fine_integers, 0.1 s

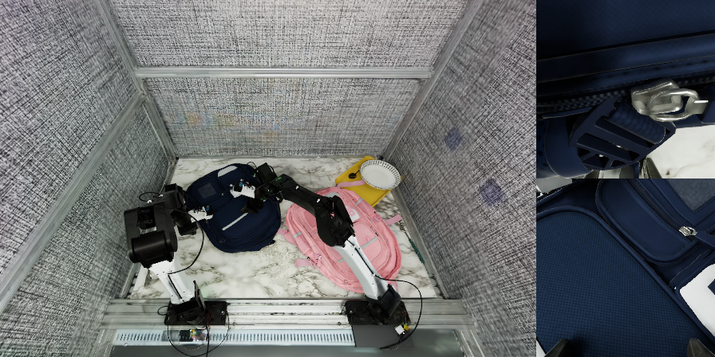R 413 168 60, 2 72 -69, 100 -1 2, 78. L 308 386 14, 5 -9 -99, -88 -48 0, 27. Camera -127 65 886, 64 0 -77, 0 -100 0
41325,16836,5962,-17555,-17462,-7723,7787,30802,38573,1355,26535,-15720,1357,2651

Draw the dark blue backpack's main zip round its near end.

40545,15958,3226,-18045,-17593,-6795,7644,30481,38350,1136,26479,-15630,1227,2221
